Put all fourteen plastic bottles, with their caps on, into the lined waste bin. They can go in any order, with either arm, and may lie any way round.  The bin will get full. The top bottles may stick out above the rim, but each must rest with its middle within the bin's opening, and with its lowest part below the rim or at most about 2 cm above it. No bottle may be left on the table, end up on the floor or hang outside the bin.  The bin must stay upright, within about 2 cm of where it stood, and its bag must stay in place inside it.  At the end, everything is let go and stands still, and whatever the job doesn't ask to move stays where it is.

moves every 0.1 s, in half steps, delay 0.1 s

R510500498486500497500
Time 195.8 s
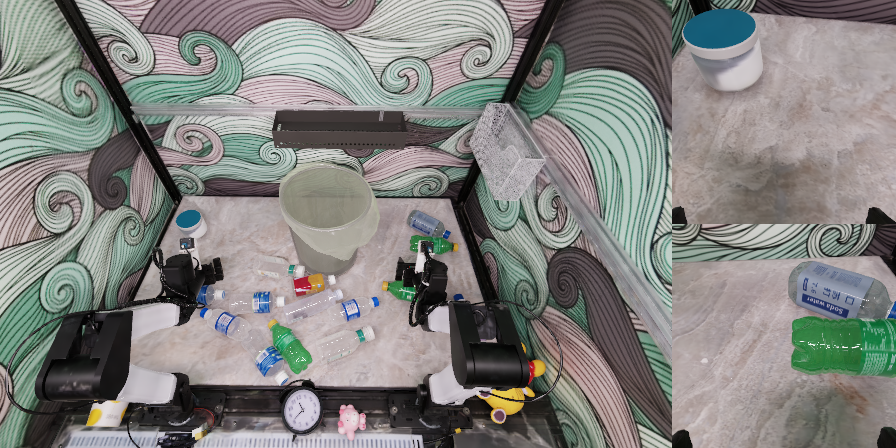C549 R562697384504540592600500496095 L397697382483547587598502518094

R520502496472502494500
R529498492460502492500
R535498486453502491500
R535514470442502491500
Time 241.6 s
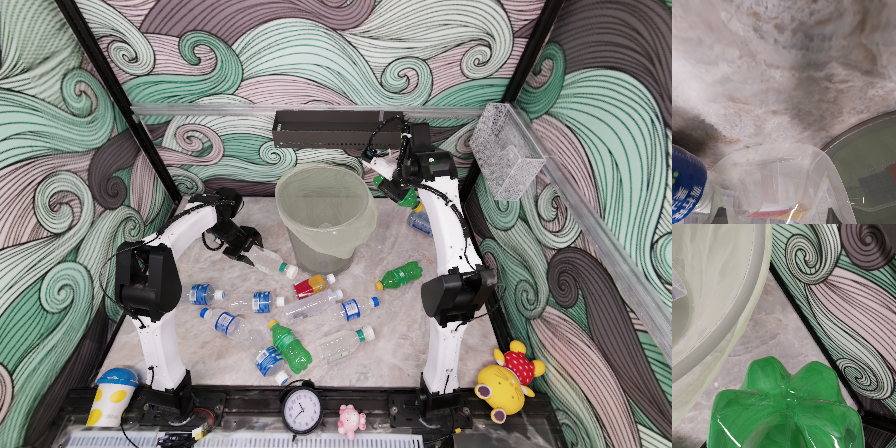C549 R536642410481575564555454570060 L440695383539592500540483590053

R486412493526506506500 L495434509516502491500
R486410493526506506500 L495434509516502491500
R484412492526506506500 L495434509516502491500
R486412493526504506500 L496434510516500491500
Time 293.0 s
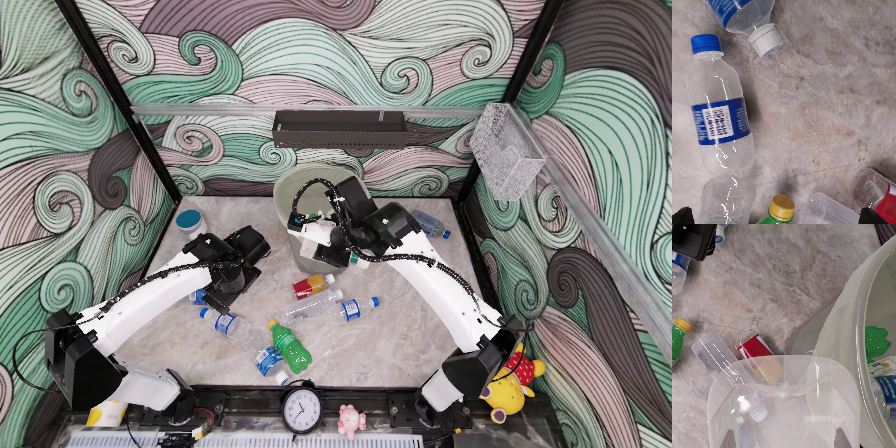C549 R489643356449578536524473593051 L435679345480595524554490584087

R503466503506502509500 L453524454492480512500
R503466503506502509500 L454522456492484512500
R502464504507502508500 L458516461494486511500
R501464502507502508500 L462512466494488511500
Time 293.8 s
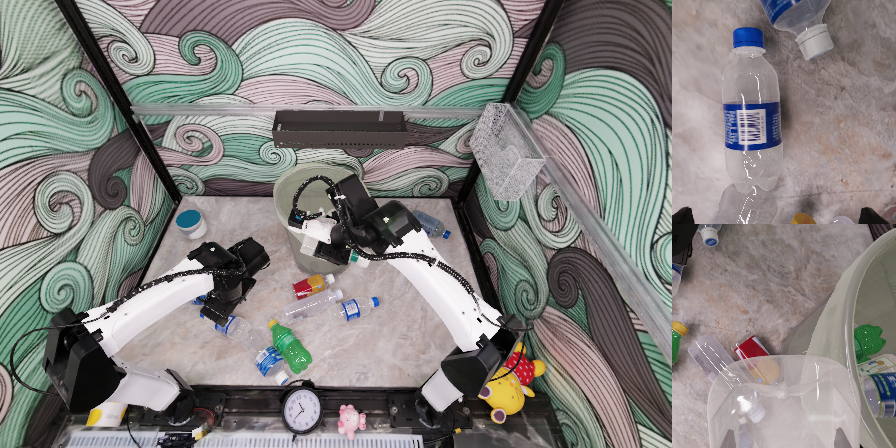C549 R489642357449578537526473593051 L431685339474595517543496590087

R500466500506500509500 L466508471493492509500
R499468498506500509500 L469504472495494509500
R501468497506500509500 L470502475495496509500
R501468497506500509500 L470500475495496509500
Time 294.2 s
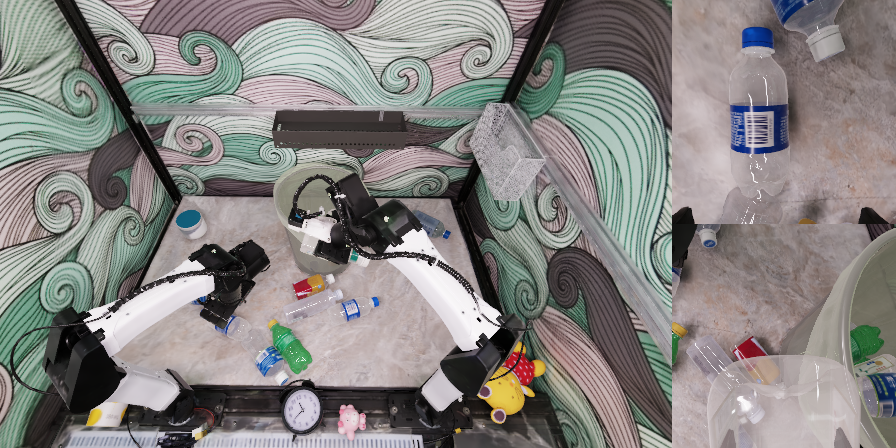C549 R489642358449577537526473592051 L430687338473595515542497591087

R501470497505498507500 L470500475495496509500
R500476496504498505500 L470498475495496509500
R500484494 L473498476495498509500
R500494494 L480494482497498508500
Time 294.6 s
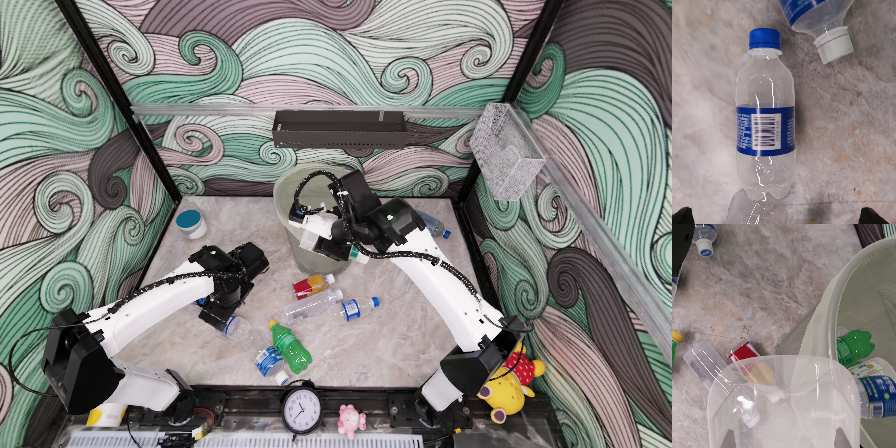C549 R489639358447575539527471592051 L429687337472595514541498591087

R501498493 L485496489498500505500
R500496496 L491500495
R500496496 L497500497
hold
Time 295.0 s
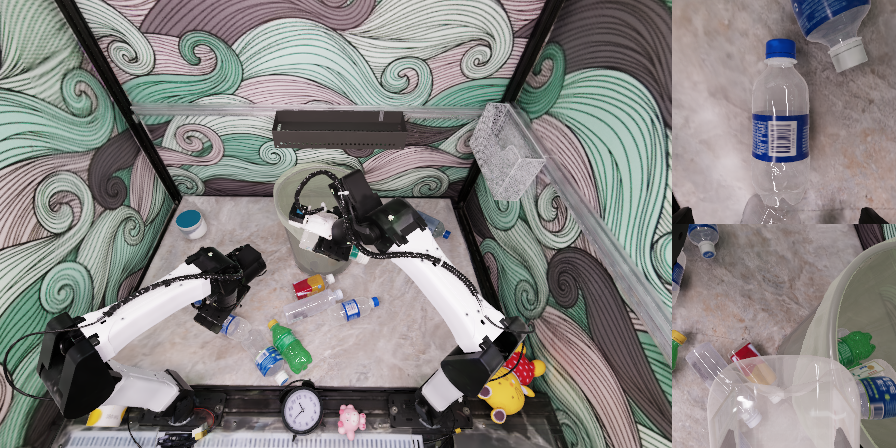C549 R489638358447575539527472592051 L427687335469594513541500591087

hold
hold
R494474517508504503500 L500508504
R490450534514508507500 L498514505
R489448537515508509500 L498516505
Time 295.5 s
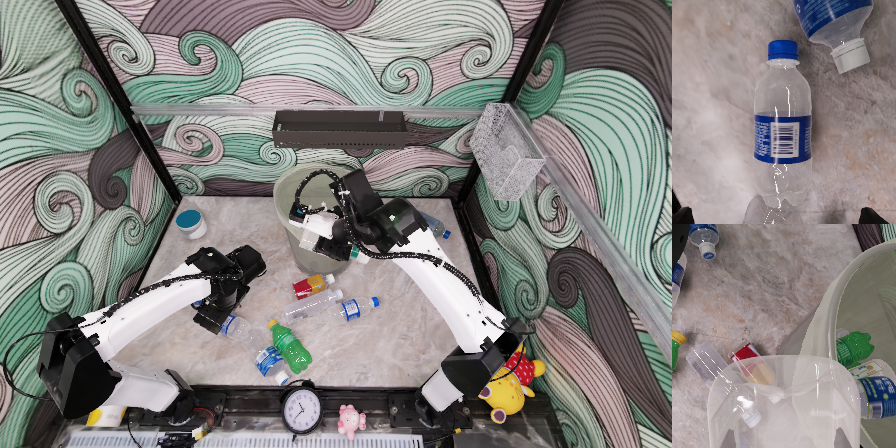C549 R489634358445572542528469591051 L426687335469594512540502591087

R485456554514512507500 L499514509
R485470569513516505500 L500514511
R481462586516520507500 L500516511
R487472574513518505500 L500512511
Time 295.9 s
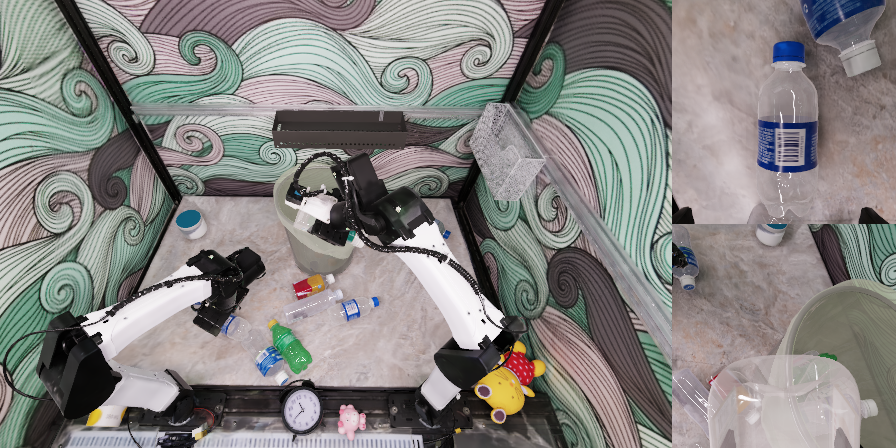C549 R486624364443565549533463587051 L425690334468594512540502592087

R487470579515518509500 L501514513
R485470584515520511500 L501518513
R479464597519522514500 L499522513
R477470607518522517500 L499524513
